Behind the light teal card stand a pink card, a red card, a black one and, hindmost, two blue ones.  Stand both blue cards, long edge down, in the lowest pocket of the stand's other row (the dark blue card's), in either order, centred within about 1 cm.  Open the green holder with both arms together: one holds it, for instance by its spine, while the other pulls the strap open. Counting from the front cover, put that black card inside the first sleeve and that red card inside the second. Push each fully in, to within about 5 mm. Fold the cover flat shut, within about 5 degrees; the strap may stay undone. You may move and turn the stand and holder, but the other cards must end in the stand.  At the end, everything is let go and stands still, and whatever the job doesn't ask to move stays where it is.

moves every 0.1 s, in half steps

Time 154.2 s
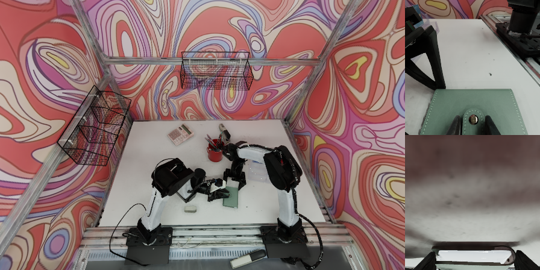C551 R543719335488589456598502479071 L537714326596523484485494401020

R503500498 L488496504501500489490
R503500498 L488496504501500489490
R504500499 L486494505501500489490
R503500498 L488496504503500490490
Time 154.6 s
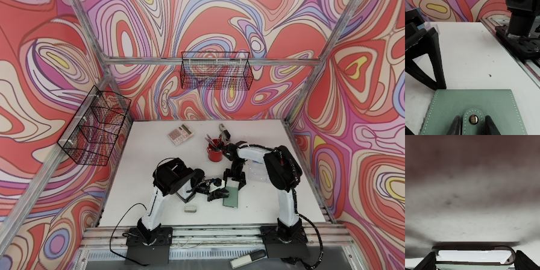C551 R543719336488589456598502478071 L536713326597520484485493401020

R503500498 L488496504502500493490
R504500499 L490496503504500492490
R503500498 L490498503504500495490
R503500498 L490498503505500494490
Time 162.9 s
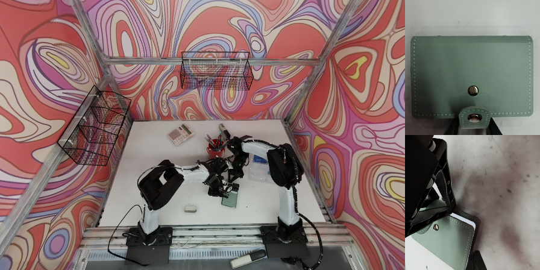C551 R541714341471584454503548587000 L530720328542590487475498403022

L498500501500500500489
L498500501500500500490
L498500501500500500494
L498500501500500500494
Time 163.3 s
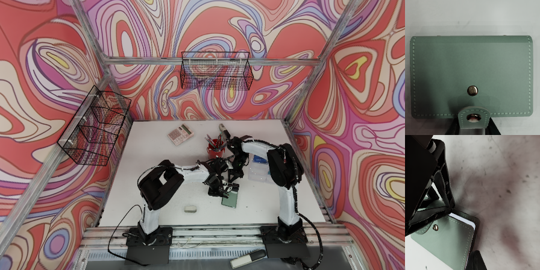C551 R540714342470584455503548588000 L530720328542590487475498403021

L498500501500500500494
L498500501500498500504
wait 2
R502500499 L500500500497498487500
R503500498 L502500499495496474500
R505500496 L505500494492494463500
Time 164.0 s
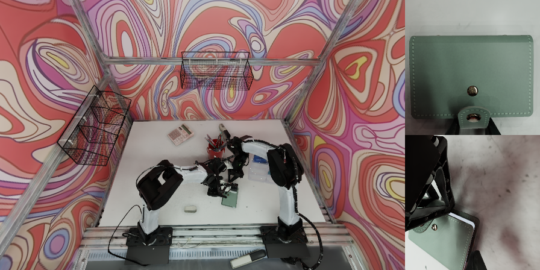C551 R541714342471584455503548588000 L530720328548587486476498403021

R506502495 L508500494490494457500
R508502494 L509498493490494457500
R512502493 L511498494488492456500
R514500492 L512498493490492455500
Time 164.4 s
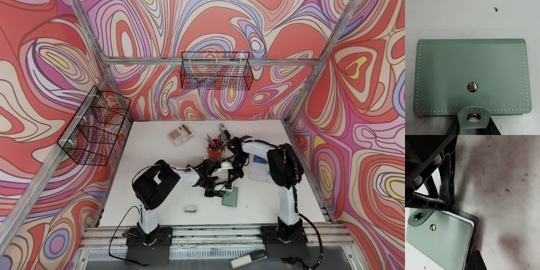C551 R541715342471584455503548588000 L529720328566573485479499402021

R514500492 L512498493490492455500
R509498493 L514498492488494456500
R507496492 L515498493487496454500
R507496492 L515498496491498466500
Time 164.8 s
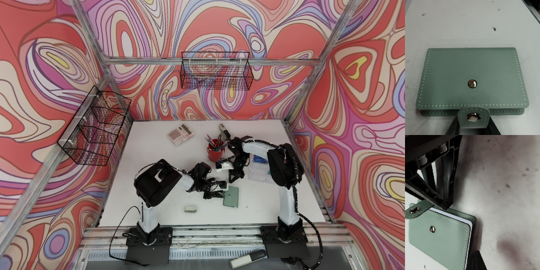C551 R542715341471584454503548587000 L530720327581557484482499402021

R505496494 L510498497494498479500
R505494496 L506500495495498491500
R503492500 L503500498496498495500
R500490500
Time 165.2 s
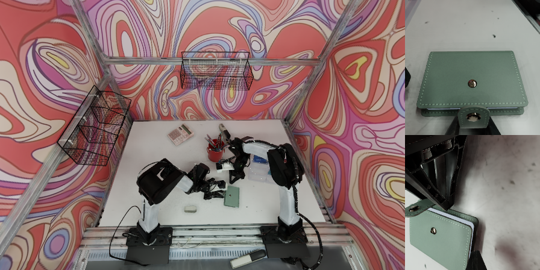C551 R542715341471584454503549587000 L531720327584552484483498402021

R500492500
R498494501
hold
hold
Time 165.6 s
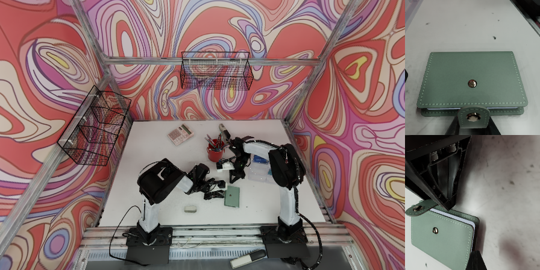C551 R542714341471584455503548588000 L531720327585551484483498401021

hold
hold
R499504498486498501500
R497508500474496502500
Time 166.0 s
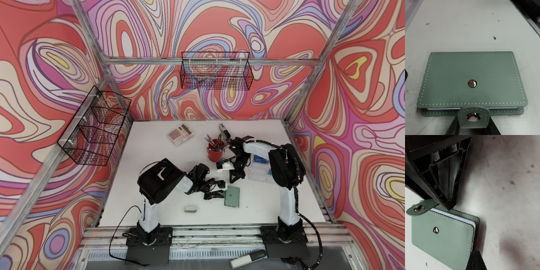C551 R542714341471584454502548587000 L531720327585551484483498401021

R496514498464494505500
R497524490456494506500
R497528477462496504500
R495526474472498504500
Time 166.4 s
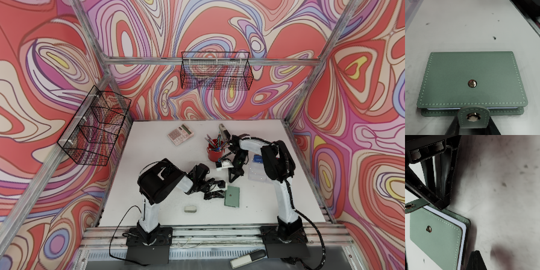C551 R542718343471577443498559581000 L531720327585551484483498401021

R494516476482500504500
R494510482484502502500
R494510476486502501500
R494512469486502501500
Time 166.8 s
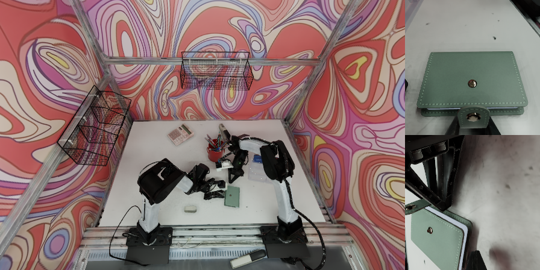C551 R542718342471576442498560580000 L531720327585551484483498401021

R493512462484502499500
R490508465488502501500
R487504477491502502500
R485500484494504502500
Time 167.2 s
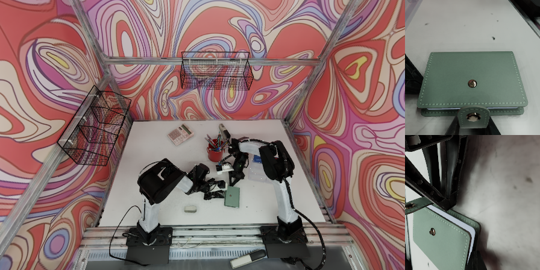C551 R543720338472574439498563578000 L531720327585551484483497402021

R487488487495504504500
R491478485495504504500
R495468484495504504500
R499460483494504502500
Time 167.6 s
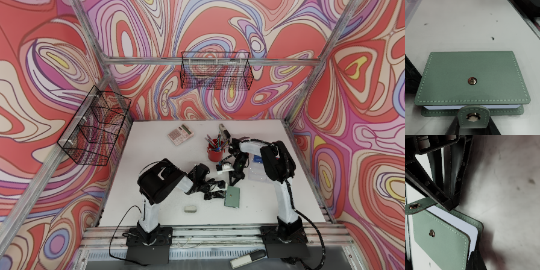C551 R543718338471575440497562579000 L531720327585551484483497402021

R506456482493504501500
R514454479490504500500
R513464477489502499500
R510474477487502500500
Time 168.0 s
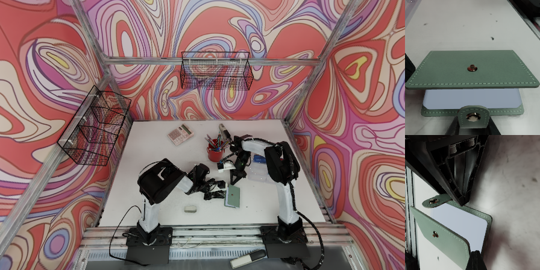C551 R543714338470576442497560580000 L531720327585551483482497402021

R506484478486500498500
R503488478486500498500
R504488479488502497500
R504488479488502497500
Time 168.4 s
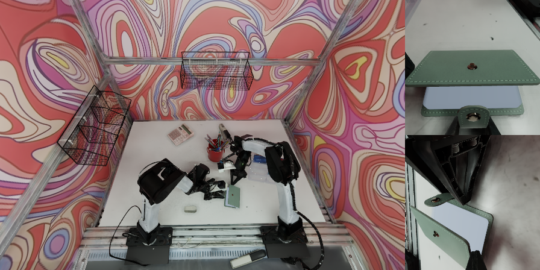C551 R544713338470575441497561579000 L531720327585551483482497402021

R504488479488502497500
R501490482489500499500 L501500504
R501492484492502499500 L499500506
R500496490493502501500 L499500506
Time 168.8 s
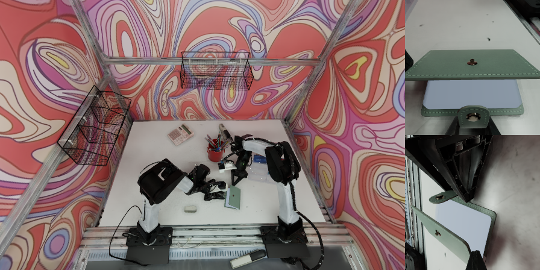C551 R545712337470574439498563578000 L532720326584551482481497402021

R497496492 L499500508
R497498492 L499500508
R497498492 L499500508
R498498494 L499500508
R498498494 L499500508
R498498494 L499500508
